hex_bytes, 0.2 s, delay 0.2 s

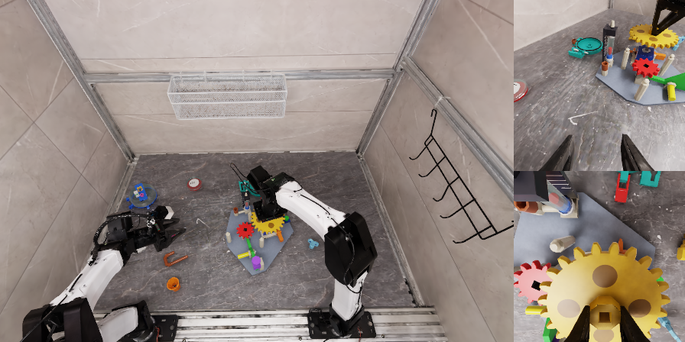R 35 775 429, -4 98 18, 95 -1 31, 28. L -276 760 382, 72 43 54, 60 0 -80, 41. Camera 896, -1 77 64, 100 1 0

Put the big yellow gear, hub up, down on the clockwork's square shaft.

7FF811822800800800CFE800800800800800800909
